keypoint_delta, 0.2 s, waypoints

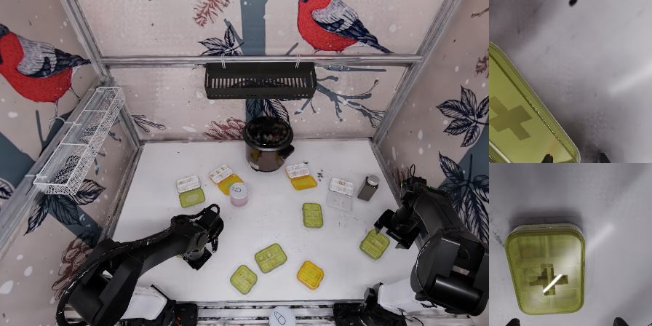R 465 788 344, 3 100 -3, 68 -4 -74, 59. L -181 855 307, -21 97 12, 74 24 -63, 26. Camera 872, 0 76 65, 100 1 0

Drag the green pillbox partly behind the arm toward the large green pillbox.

R500500500497500503503500496 L500501500505501497498498502
